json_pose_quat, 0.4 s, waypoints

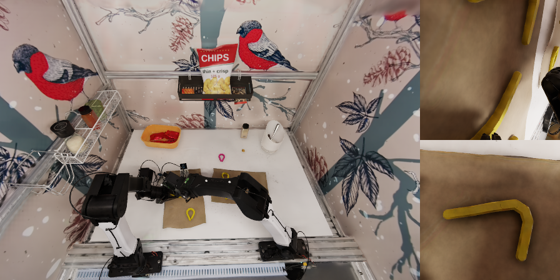R 309 104 46, 55 5 -83, 11 -99 1, 0. L 271 157 21, 4 -82 -57, 3 -57 82, 0. Camera -112 35 858, 67 -7 -74, -8 -100 2
{"right": {"position": [0.309, 0.104, 0.046], "rotation": [0.011, -0.956, -0.056, -0.289], "gripper": 0.000}, "left": {"position": [0.271, 0.157, 0.021], "rotation": [0.462, 0.887, 0.024, 0.010], "gripper": 0.000}}

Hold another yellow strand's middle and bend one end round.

{"right": {"position": [0.313, 0.110, 0.035], "rotation": [0.019, -0.956, -0.068, -0.285]}, "left": {"position": [0.272, 0.159, 0.016], "rotation": [0.454, 0.891, 0.024, 0.012]}}
